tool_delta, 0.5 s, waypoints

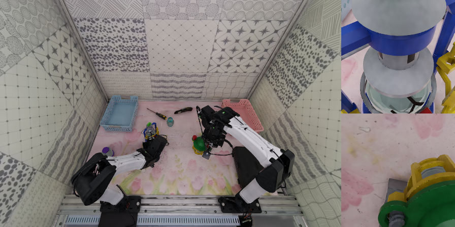R 212 688 353, 2 100 1, -88 1 47, 22. L -110 784 441, -19 50 84, 98 1 21, 4. Camera 886, 1 77 63, 100 -1 0

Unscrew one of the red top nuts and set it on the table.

R494420537498501534495 L474519450504499505496
